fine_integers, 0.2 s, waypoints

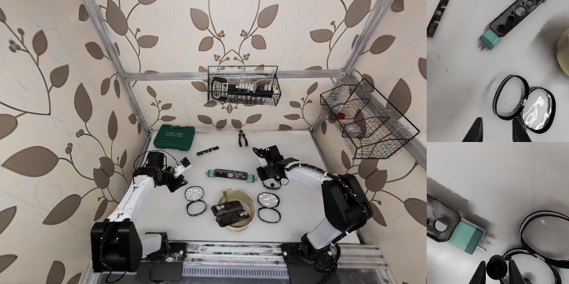R 351 -166 76, 43 16 -89, 35 -94 0, 20. L 271 226 149, 36 -48 -80, -80 -60 1, 28. Camera -145 48 887, 66 4 -75, 1 -100 -4
35058,-16573,7624,-29242,-5357,-7097,1994,27073,22551,14903,24474,-12170,8169,2829

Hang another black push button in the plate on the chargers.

35419,-13106,8386,-27667,-9073,-6824,1648,27052,22552,14849,24342,-12286,8269,2792
